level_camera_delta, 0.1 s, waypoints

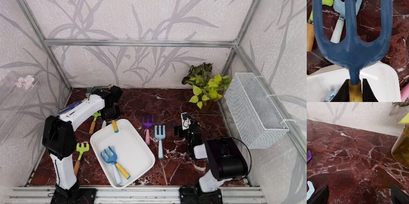R 186 802 513, -16 36 92, 97 -11 21, 94. L -227 764 507, -8 98 16, 93 1 36, 19. Camera 884, 1 77 64, 100 -1 0

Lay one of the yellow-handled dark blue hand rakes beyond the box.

R500500500 L497502585501530499481
